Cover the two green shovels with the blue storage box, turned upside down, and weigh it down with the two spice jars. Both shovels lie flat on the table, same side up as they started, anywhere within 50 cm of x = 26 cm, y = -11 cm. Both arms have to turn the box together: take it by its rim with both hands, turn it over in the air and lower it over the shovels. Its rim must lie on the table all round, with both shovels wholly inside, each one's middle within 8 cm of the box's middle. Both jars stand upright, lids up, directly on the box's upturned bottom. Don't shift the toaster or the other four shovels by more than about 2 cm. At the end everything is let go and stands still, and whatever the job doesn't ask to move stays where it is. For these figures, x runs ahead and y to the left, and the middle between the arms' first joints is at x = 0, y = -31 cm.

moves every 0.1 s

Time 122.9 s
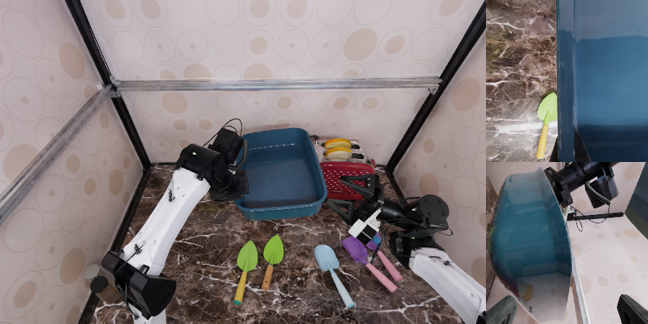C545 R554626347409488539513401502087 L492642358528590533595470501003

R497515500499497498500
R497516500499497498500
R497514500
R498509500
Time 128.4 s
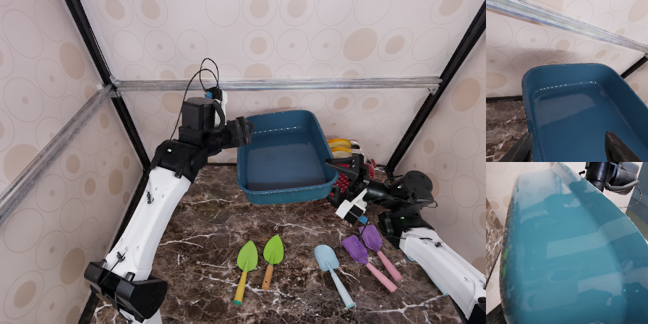C545 R545616354407488534515401506083 L495600388552530580582457463063

R515474507483499501490 L513445555544519493510
R515473507482499501490 L508446543545518495515
R515473506481499502490 L505449534546518497510
R515474506481499502490 L501456522547517500513
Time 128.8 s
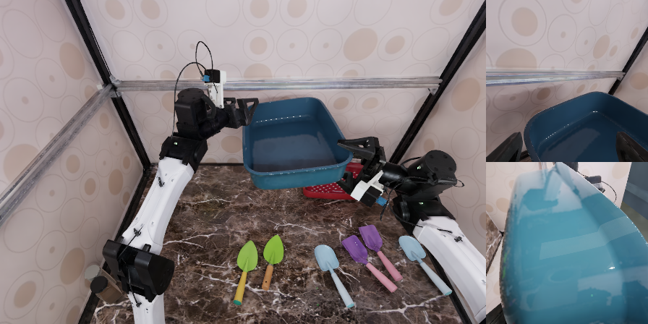C545 R549601355407489534516402510083 L496588402565496576572471437081

R515477508480499502490 L497460514548516502508
R515480510479499502490 L494469504548515504505
R514484513478499502490 L493476497547514506500
R514492516477500502490 L492486489547512508500
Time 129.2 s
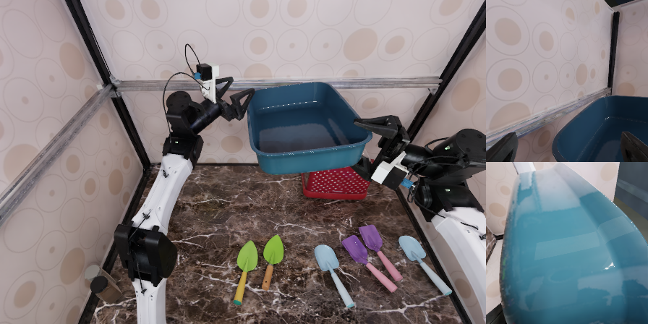C545 R553586353406489533517402513082 L494579405575468558562501421087

R513498519476500502490 L492493482546511510500
R512502520477500502490 L495502476546510512500
R511504519478500503490 L497510473545509513500
R510507518479501503490 L503521471544508514500
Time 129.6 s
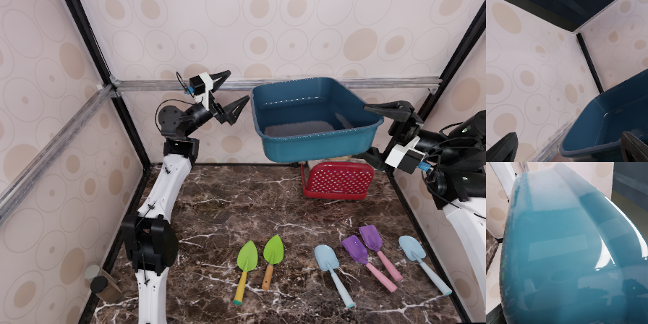C545 R555579353406490534517404520082 L492577398583454532552541425087

R509510518481501502490 L508528469542507514500
R508513518482501502490 L515533468541507514500
R507517519484501502490 L520538469540506514500
R506520519484501502490 L521539475536505513500
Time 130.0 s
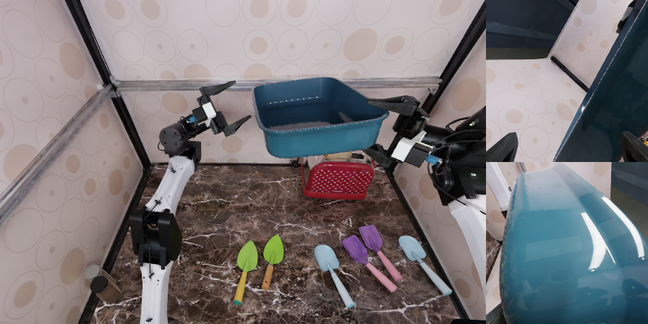C545 R556576353406491534518404524082 L495582387589456506541575448087

R506521519485501502490 L522539480530504512500
R506520518486501502490 L519533487522503509500
R506519518487501502490 L514528494515502507500
R506519518487501502490 L508523503507501504500
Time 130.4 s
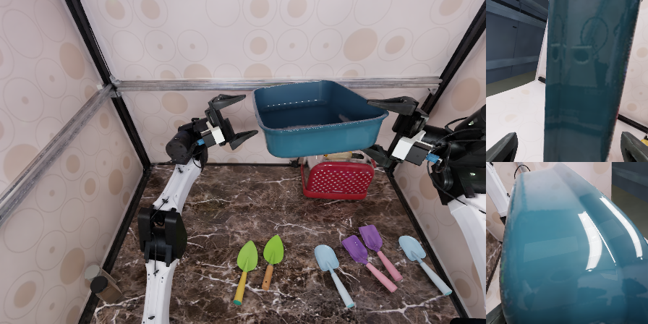C545 R557577354406492534518406527082 L500587378592463491533589470087

R505517516488501501490 L504521510
R503514511491501501490 L503520514496500501500
R501508505495500500490 L503518516494500501500
L503518517493500501500
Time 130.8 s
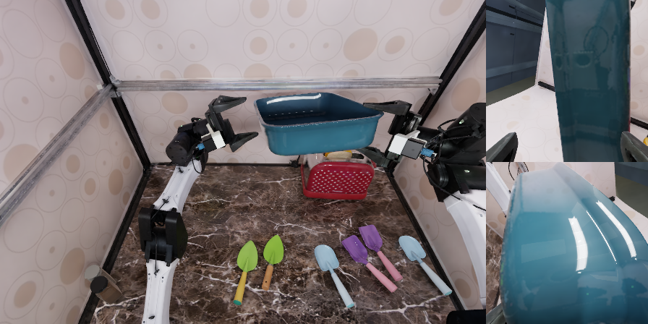C545 R558582358407494535520409536082 L500588377593464490532591475087

L502518517492501501500
L502516516492501501500
R500498499 L502511512493501500500
R500498499 L501503505495500500500
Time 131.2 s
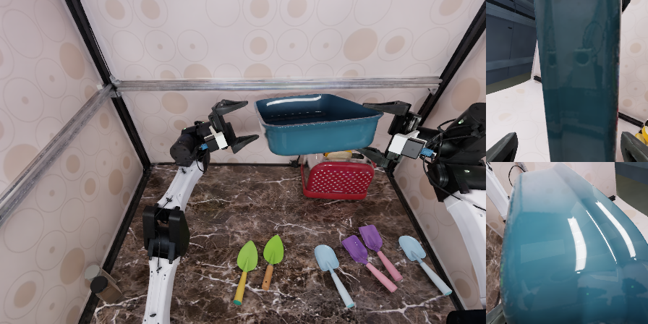C545 R558582358407494536520409537082 L501593382593465491531590470087

R500498499 L500497500
R500498499 L500496499
R500498499 L499493496
R499498499 L499493495
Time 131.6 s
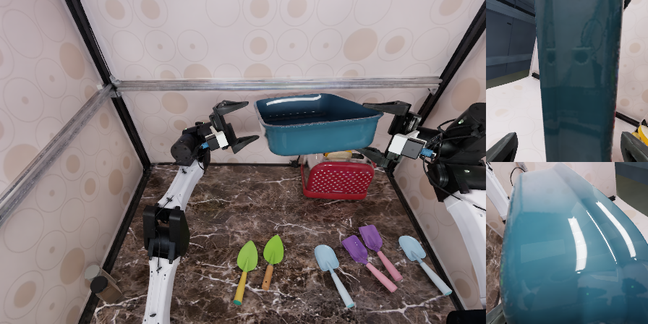C545 R558582358407494536520409536082 L501595383593465492531589467087

R500498499 L499493495
L499492494
L499492494
L499493495
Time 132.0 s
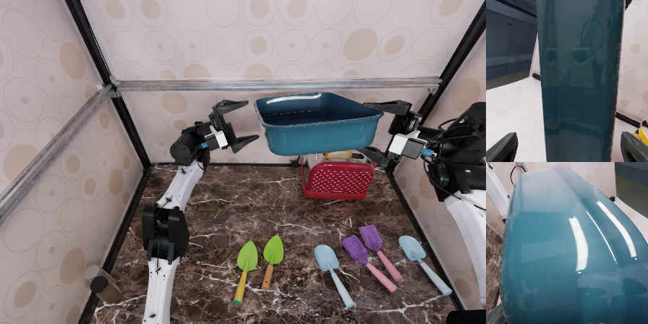C545 R558581358407494535520409536082 L501593382593465492531589467087

L499497498
hold
L500502502
L500502502
L500501502
L500501502
L500501502
L500501502
hold
L500502501
L500502501
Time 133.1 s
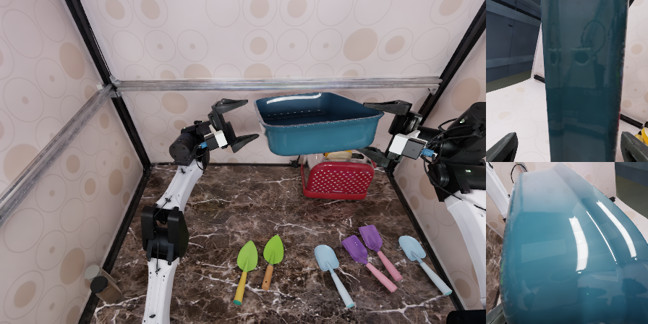C545 R558581358407494535520409536082 L501592381593465492531590468087

L504501498
L507500496498499499500
L518499494
L526490489
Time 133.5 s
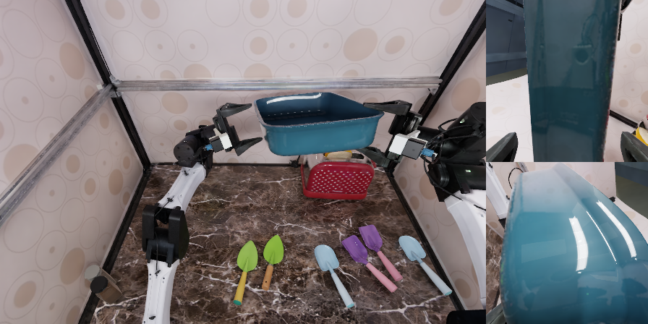C545 R558581358407494535520409536082 L505596382593464493531588465087

L526484486503499499500
L522487489
L512493495
L505497499
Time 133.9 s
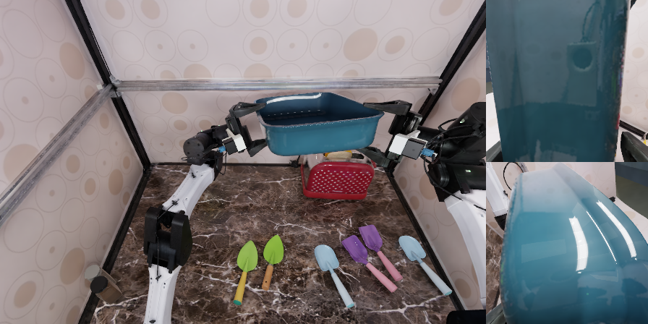C545 R558581358407494535520409536082 L512593378593463492532589467087

L500497500
L499495497
L498493495
L498492494
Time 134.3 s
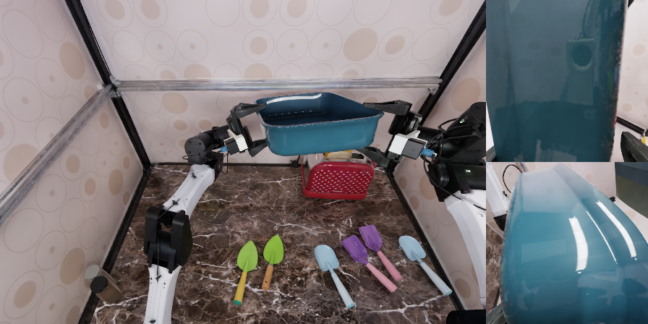C545 R558581358407494535520409536082 L512594379593464494532588467087

L498492494
L498492494
L498493494
L499495496
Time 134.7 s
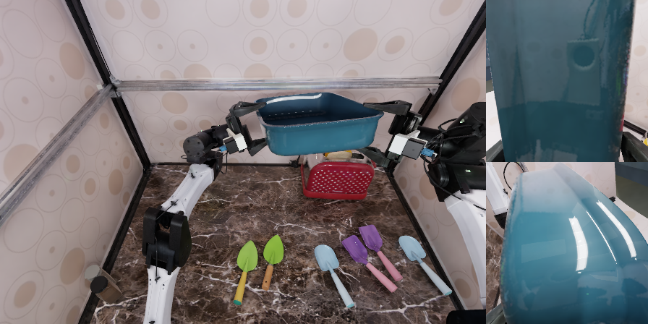C545 R558581358407494535520409536082 L512592378593463493533589467087

hold
hold
hold
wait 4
L500501500500500501462
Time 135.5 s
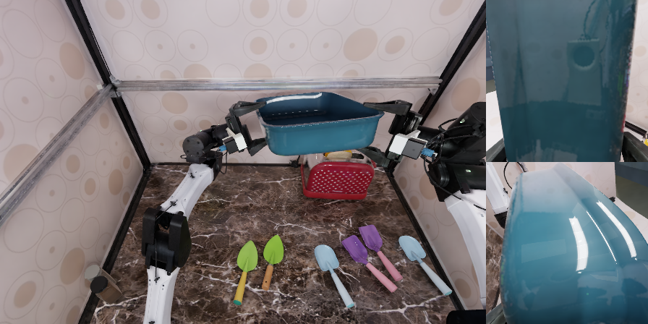C545 R558581358407494535519409535082 L512592378593464493532589467084

L500501500500500501462
L499501500500500500470
L499501500500500500470
L499500500500500500470
R498504500496501501490 L498504499497500500490
R497506499493501501490 L497509498494501500490
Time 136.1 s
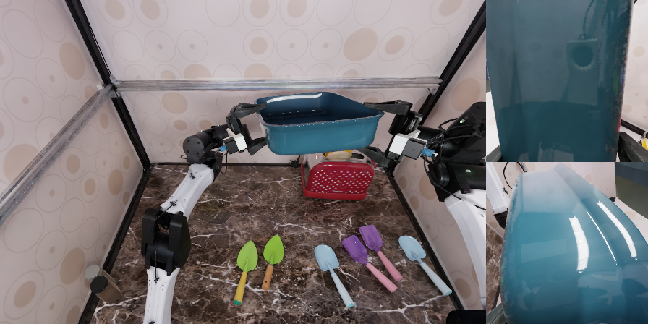C545 R558581358407494535520409536082 L512593378593464494532588466080

R493511498485502501490 L494519495486502500490
R489515496478503500490 L492526492479503500490
R485518494472504500490 L489533486473504499490
R482517491469504499490 L486534481470504498490
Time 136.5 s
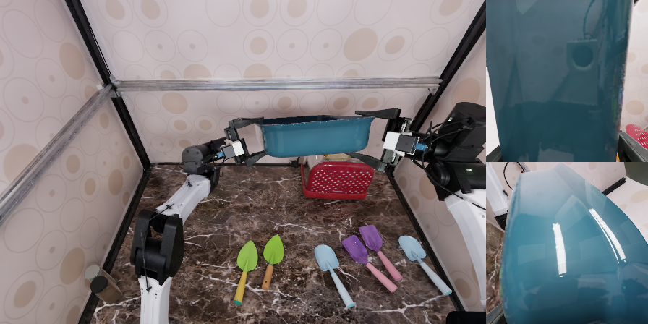C545 R555587358407501537522421557082 L510602375594465501530578445080

R481519491467504498490 L485537479469505498490
R482521493466504498490 L486539480467505497490
R484525496465504498490 L488542482466505497490
R485528498464504498490 L489544481465505498490
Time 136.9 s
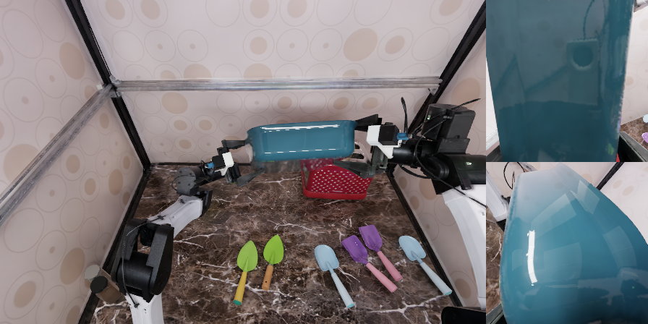C545 R550594357408515537523445580082 L505615368593466511529553420080

R486529499464504499490 L489541481465505498490
R486528500464504499490 L488538479465505498490
R486529500464504500490 L488536479465505499490
R487529501463504500490 L488534479464504499490
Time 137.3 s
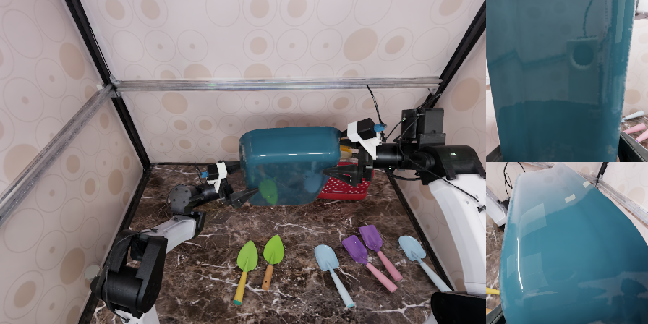C545 R545604357409529531525478594082 L500628362594472520526521406080

R488531501463504500490 L488532479464504500490
R488531502462504500490 L488532479463505500490
R488534501462505501490 L488531479463505500490
R488536501461505501490 L488531479462505500490
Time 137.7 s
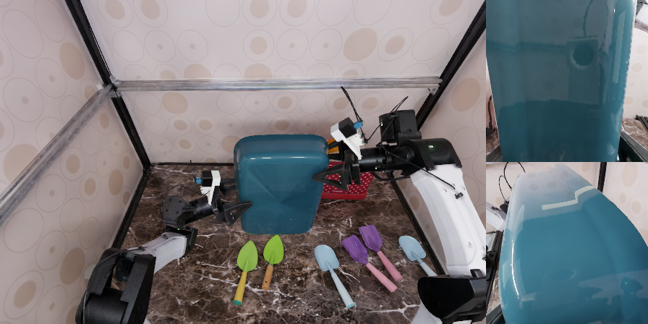C545 R541612358409536523527508596082 L496636356595481526524491403080

R488538499460505501490 L488529479462505500490
R488540500459505501490 L488530479461505500490
R488543500459505501490 L488531480460505500490
R488546499458504501490 L488531479459505501490
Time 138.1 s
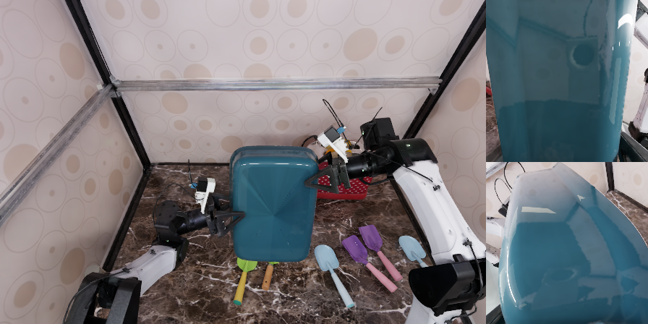C545 R537624357409541510530545584082 L492644348596494527522454414080

R489551498458504501490 L488534479459505501490
R488555497457504501490 L488537478458505500490
R488563496457503500490 L489543478458504500490
R487568495457503500490 L488546478458504500490
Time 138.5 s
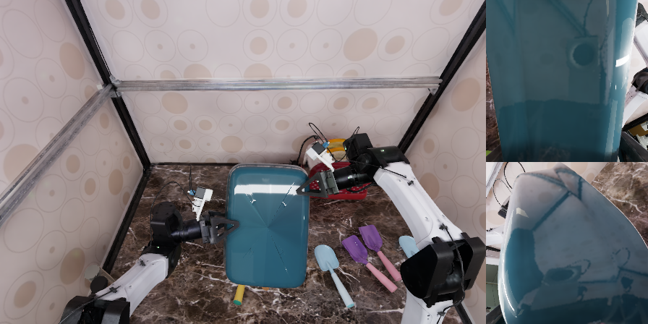C545 R534640357408539497530574560082 L487654342597507525521426437080

R487573494458502501490 L488550478459503500490
R488577492458501501490 L488553478460502500490
R489571492463501500490 L489550480465501500490
R490565491466500500490 L490546484469500500490
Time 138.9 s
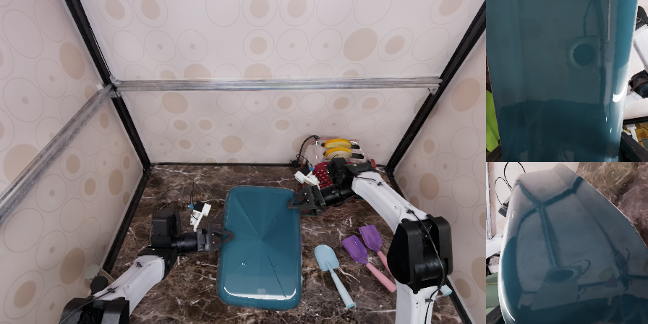C545 R530662355407533484527592529082 L483668337596518520524408468080

R492549491474500500490 L493536488476501500490
R495537492479501499490 L495528490482501500490
R498522493485501499490 L498517493488501499490
R500511495489501499490 L499510496492501499490
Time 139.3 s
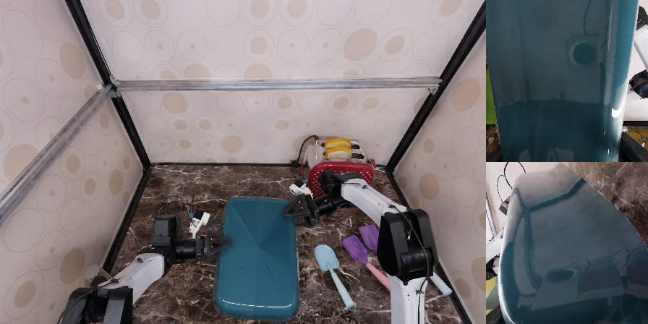C545 R528672354407529478526595516082 L482675334596522518525405481080

R500507496491501499490 L500507498494501499490
R501506496491501499490 L500506498495501499490
R501506496491501499490 L501506499495501499490
R501506496491501499490 L501505499495501499490
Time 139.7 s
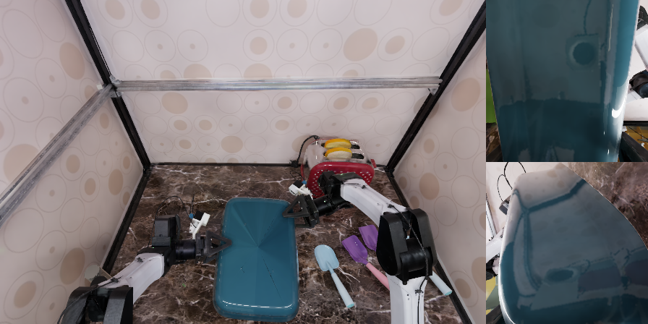C545 R528673354407529478526595515082 L481675334596522517525405483080

R501504496492501499490 L501504499496501499490
R501502497494501499490 L500502499497500499490
R501500497495501499490
R501499498496501500490
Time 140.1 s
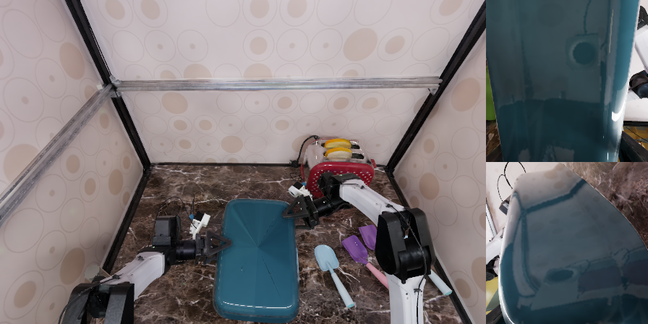C545 R528674354407529477527596512082 L481676334596522516524404486080

R501500498496501500490
R501499498497501500490
R501499499
hold
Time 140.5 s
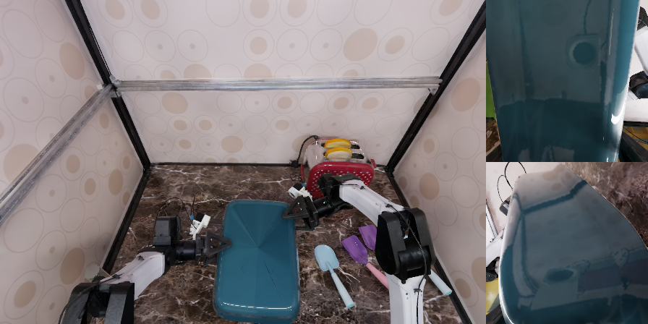C545 R528674353407529477527596510082 L482676334596522515524404488080

R500498500
R500498500
R500498500
R500497500
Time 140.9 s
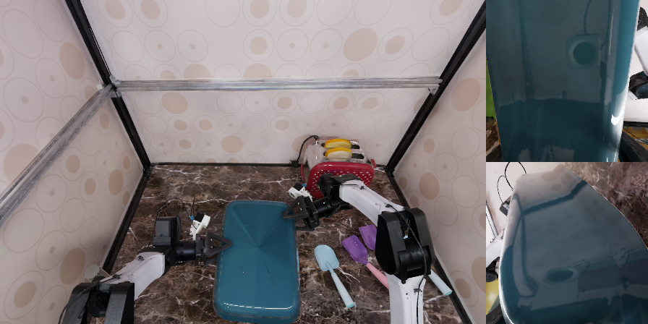C545 R528674353407529477527596510082 L482676333596522515524403489080

R500497500
R500497500
R501502501 L500504504
R502507502 L501510505502501501490
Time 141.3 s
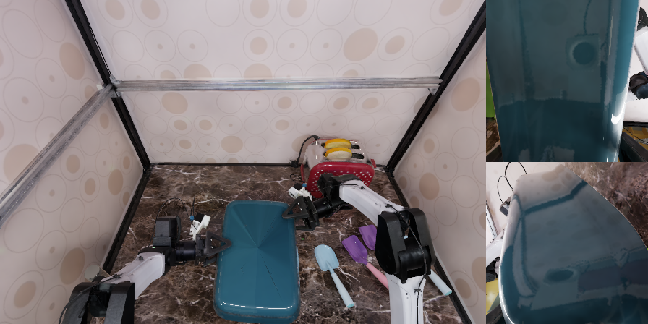C545 R528675354407529477527596510082 L482677334596522516524404488080

R503521504499501500490 L501523508
R503534505499502500490 L501534509
R502545504 L500544507
R501549503 L500548505
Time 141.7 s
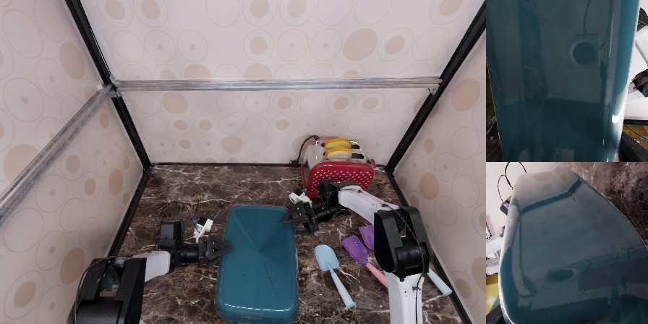C545 R529684354407530478529595508082 L482687335597520513522403489080

R500538504 L499538505503499502490
R499528505 L499527506504499503490
R499515505503500502490 L499515506505499503490
R499510504502500502490 L499510505504499503490
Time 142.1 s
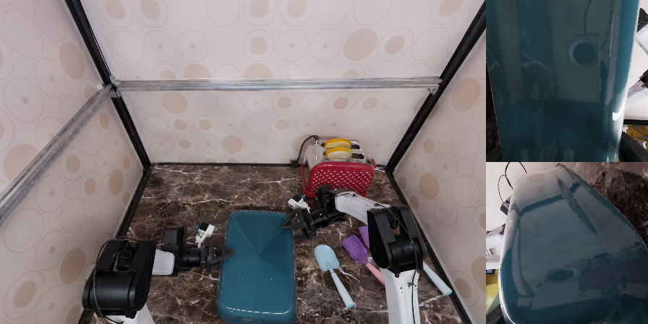C545 R529692354407530479529595509082 L482695335597520513522403488080

R500509502 L499508503503499502490
R500508501 L499507502
R500508500 L499506501
R500507500 L499505501
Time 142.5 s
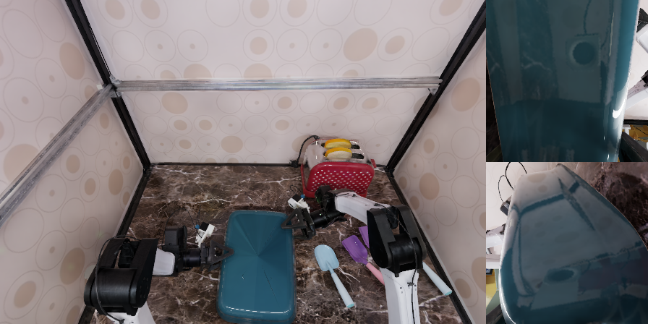C545 R529692355407530479528595510082 L482696336597520514522403487080

R500506500 L499505501
R500506500 L499504500
R500505500 L499503500
R500502500
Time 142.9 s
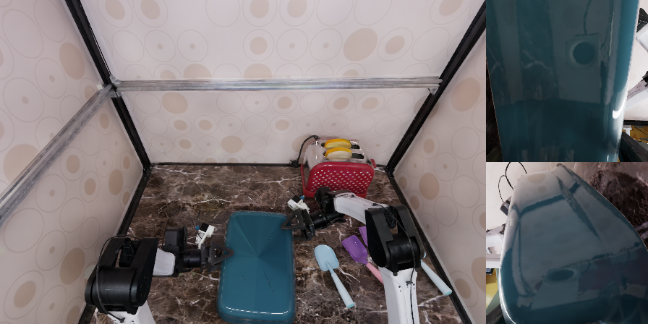C545 R529694355407529479528596510082 L482697336597521514523404487080

hold
hold
R500498500500500501514
R499497500501501501507
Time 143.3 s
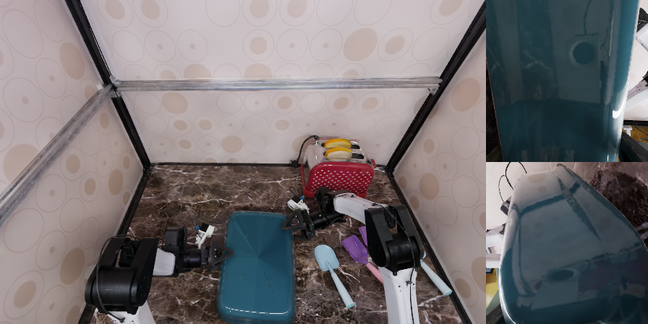C545 R529694355407529479528596508085 L482697336597522514523404487080

R506497500501501499506
R511498499504500497500
R515497498506499494500 L501498502
R518497497508498491500 L501497502
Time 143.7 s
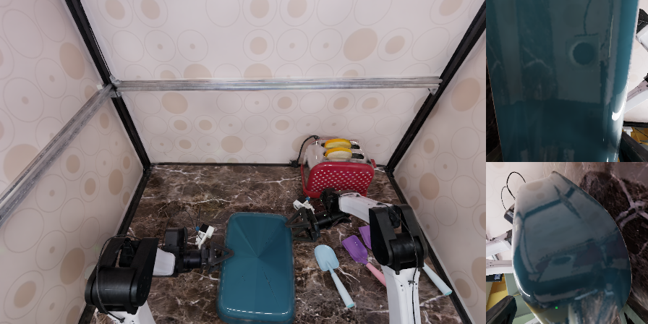C545 R534695355406530482530595499088 L482698335596523514524404489080

R514494495510496487500 L501498503500501501490
R509489495512495484500 L500499505496500503490
R501472498506494482500 L500500506494500504490
R496459503499494481500 L500498508494501504490
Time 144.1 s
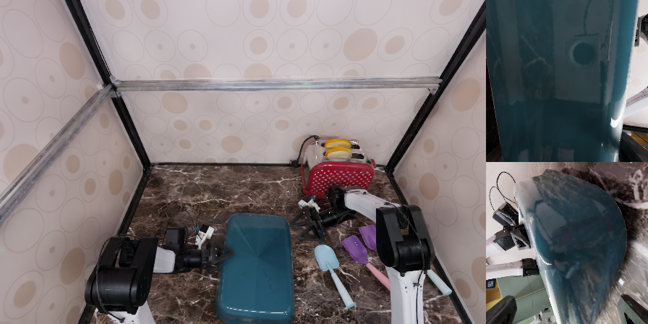C545 R538692356411541481542591496088 L482699336595527514528404496080

R486451503499495482500 L501496506497501503490
R477452494499495483500 L502495505
R466472484498494486500 L502496502
R461482485501495490500 L502495502
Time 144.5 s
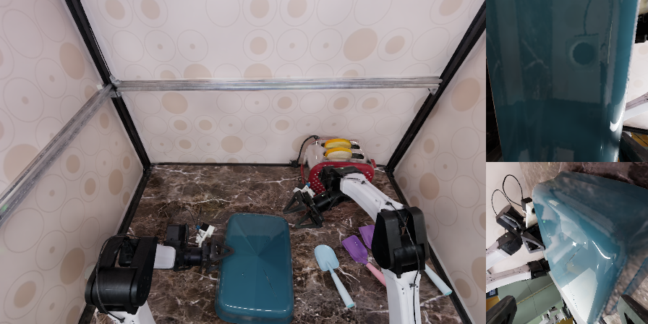C545 R532680358416550477553584490088 L482699337595529513530404497080

R463492491505495494500 L502495502
R466499497509496496500 L502495502
R476506503512497498500 L502496501
R483513505513497499500 L501496501
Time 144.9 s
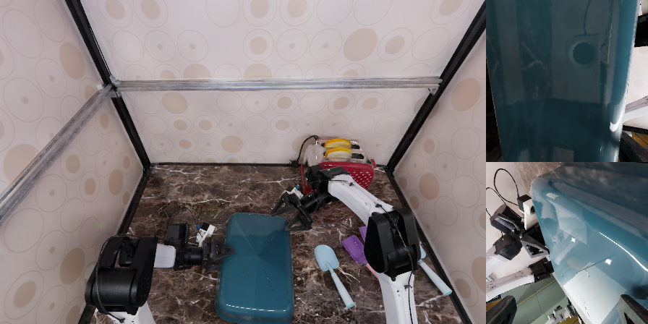C545 R523681357418551474555582486088 L482699337595530512530405497080

R490512503512496499500 L501497501
R492506502512496499500 L501497501
R492502501512495499500 L500498501
R492503501513495499500 L500498501
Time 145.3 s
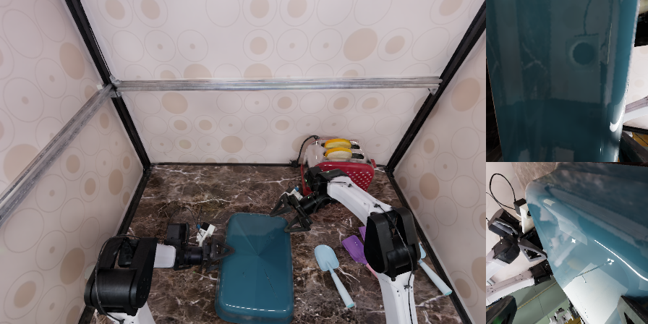C545 R523682357418551475556582484088 L482699337595530512530405497080

R492503501513494499500
R492503501513494499500
R493502501513494499500
R493502501512495500500
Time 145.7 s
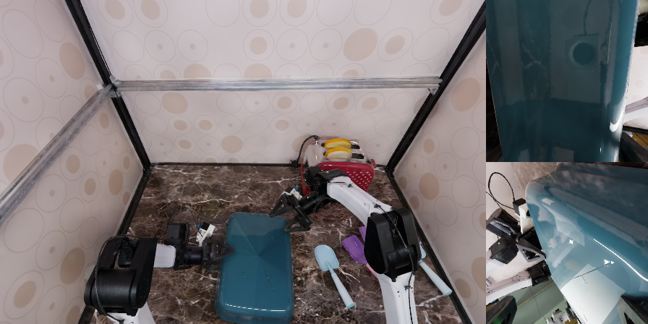C545 R522682357418553476556582488088 L482699337595530512531405497080

R494503501510495500500
R496503501507496500500
R499503500503498499500
R501503501
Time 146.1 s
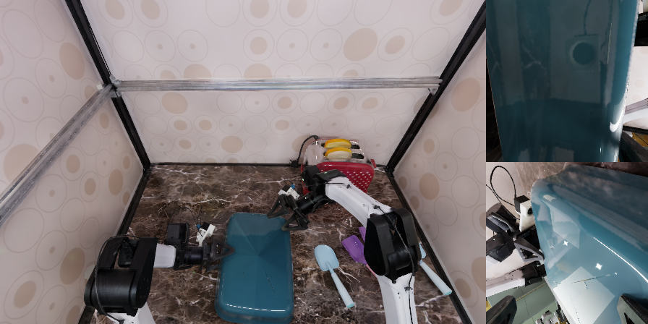C545 R521682357419554476556583496088 L482699337595530512531405497080

R501503501
R501503501
R501503501
R501502501
R501502501
R501502501
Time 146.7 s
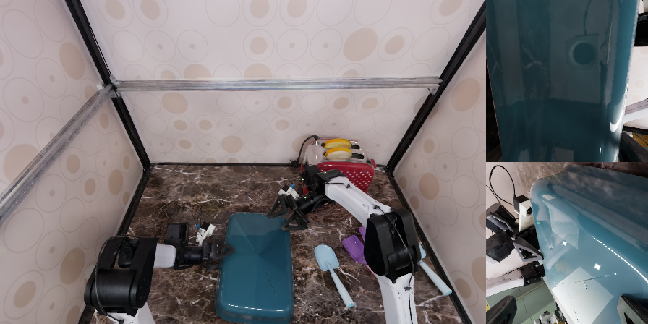C545 R521682357419554477556583497088 L482699337595530513531405497080

R501502500
R501502500
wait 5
L501498500500500499514
L502497500501499500508
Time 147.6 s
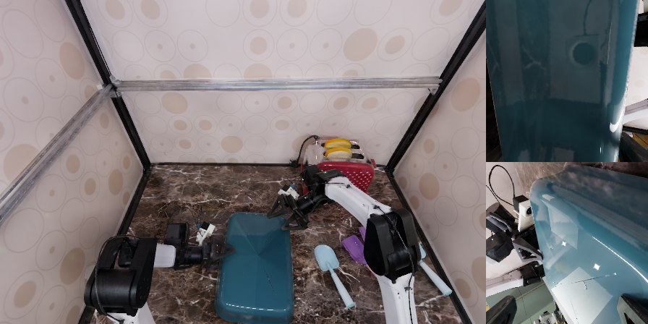C545 R521682357420555477557582498088 L482698338594530513531405497084

L495497500501499502507
L488499498499499503500
R501502499 L481501496497499506500
R501502499 L477502495496499509500
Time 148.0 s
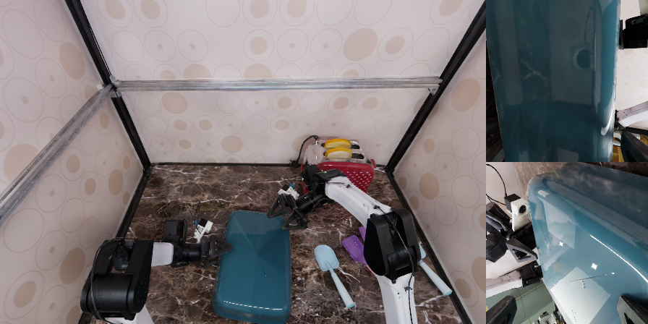C545 R521682357420555477557582498087 L479697340593534515535407492087

R501502499 L481499493496499512500
R500502499 L487497489495500514500
R500490499 L495487487494501514500
R500476498 L498482487492500515500
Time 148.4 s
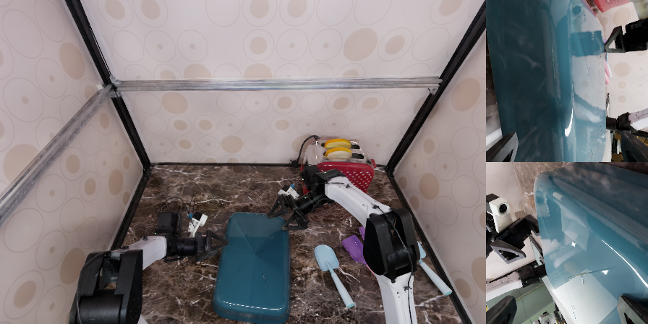C545 R521683357420556477558582497087 L475690342588544519547413486087

R510464502501501501500 L490483484490496516500
R519452505502502502500 L483485480490492518500
R538451510504504503500 L460494475491484521500
R556455515505506504500 L441500472493478524500
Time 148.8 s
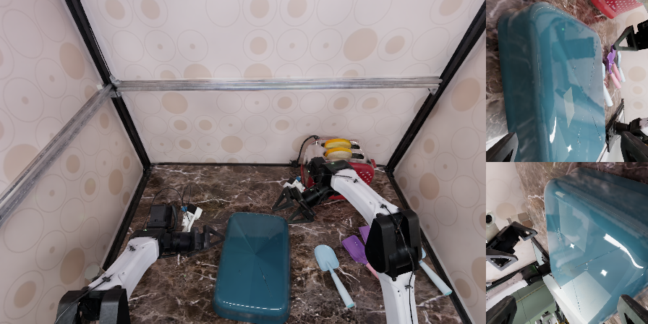C545 R528675361420557480559581496087 L469679341577557530562423485087

R555467512504506503500 L427506470494472526500
R543473507504504504500 L425514465493471526500
R520478499504500504500 L430517460491471525500
R503480494503497504500 L432516459491471524500
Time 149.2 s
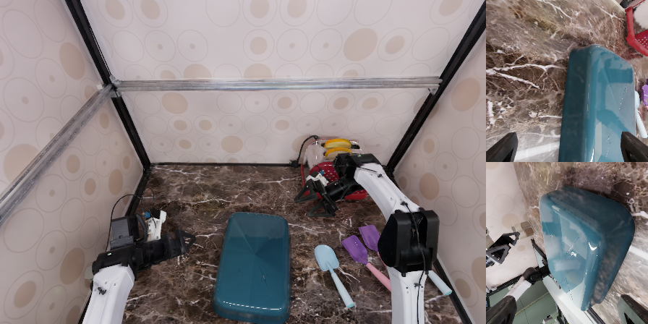C545 R543671364419558486559581493087 L445673336546568557582443502087

R496481495503497504500 L436513456491471523500
R496482496503498504500 L439511454490470522500
R496484496503499504500 L443514450488469521500
R496484497503499504500 L446517448487469520500
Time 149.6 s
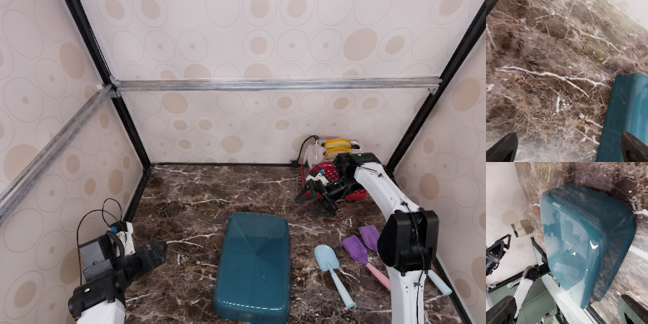C545 R543671364420558485559581494087 L425668326507571570589464527087

R496485497503499504500 L448525445486468519500
R496485497502500504500 L448529443486467518500
R496485498502500503500 L451534442486466517500
R497486499502500503500 L452533443486466516500
